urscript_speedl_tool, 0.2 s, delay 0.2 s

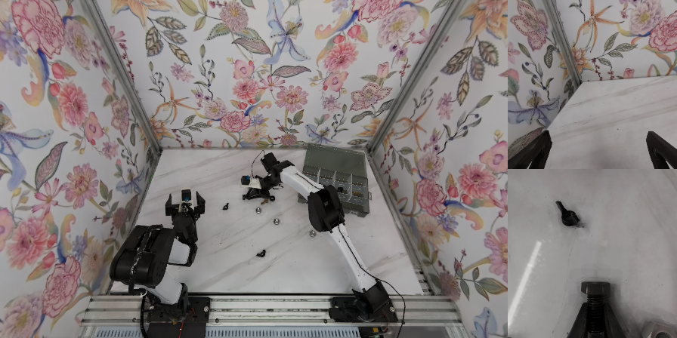R -21 874 571, -70 70 -13, -18 0 98, 15. L -272 747 488, -29 5 96, 94 23 27, 95. Camera 890, 0 77 64, 100 0 0

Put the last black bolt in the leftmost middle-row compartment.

speedl(in_tool([0.050, -0.004, -0.100, -0.11, -0.09, 0.04]), a=5) # right
rq_move(255) # right
speedl(in_tool([0.000, 0.000, 0.000, 0.00, 0.00, 0.00]), a=5) # left
rq_move(0) # left
